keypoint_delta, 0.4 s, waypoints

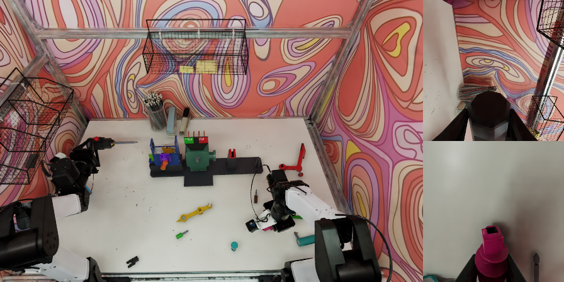R 222 859 328, 0 100 -1, -36 1 93, 31. L -446 699 559, -4 9 100, 0 -100 9, 46. Camera 880, 0 77 64, 100 0 0

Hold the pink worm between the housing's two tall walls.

R499480496500498501509501478 L518509496493510497492480501
